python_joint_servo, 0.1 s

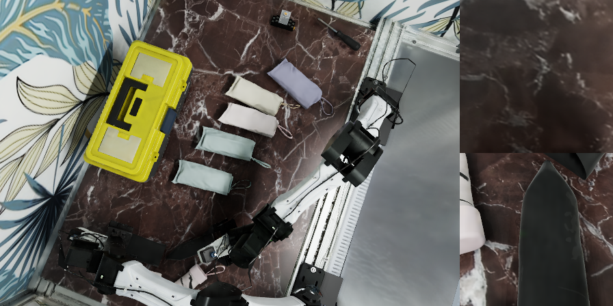R joints 66 140 101 -2 19 14, 304 250 32, 58 53 -61, 67 -74 0, 71. L joints 3 146 128 -50 1 3, 580 336 18, 36 0 -93, -1 -100 -1, 74. Camera 312 72 909, 4 -11 -99, -94 -35 0
right.servo_j([1.155, 2.445, 1.770, -0.027, 0.334, 0.249])
right.gripper.move(0.071)
left.servo_j([0.057, 2.551, 2.242, -0.871, 0.018, 0.059])
left.gripper.move(0.074)

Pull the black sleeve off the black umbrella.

right.servo_j([1.158, 2.407, 1.773, -0.098, 0.322, 0.247])
left.servo_j([0.060, 2.536, 2.318, -0.963, 0.024, 0.065])
left.gripper.move(0.075)
